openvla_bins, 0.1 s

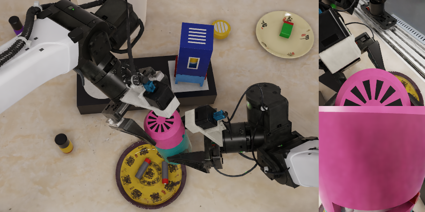R 30 69 659, -97 9 22, 2 -88 47, 66. L 2 30 595, 68 64 36, -57 77 -29, 66. Camera 745, 2 -42 -91

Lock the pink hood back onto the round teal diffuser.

128 128 128 128 128 128 66 128 128 128 128 128 126 69
